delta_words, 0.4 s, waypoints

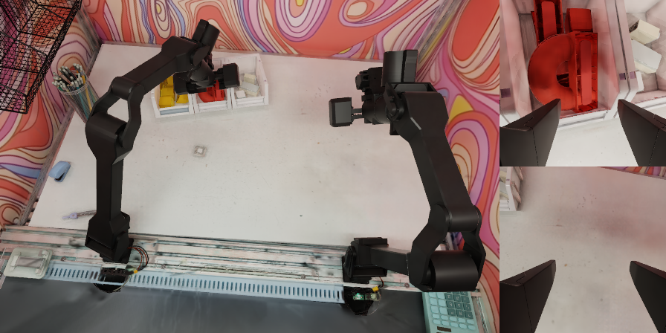R 281 584 472, -1 78 63, 99 -6 9, 67. L -93 713 650, 20 90 39, 98 -22 1, 50. Camera 811, 2 88 47, 100 -2 0

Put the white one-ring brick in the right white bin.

R right 39 up 47 away 19 tipaway 11 cw 11 tipleft 4 open 19 L left 19 down 20 near 120 tipnear 4 cw 9 tipleft 8 close 1
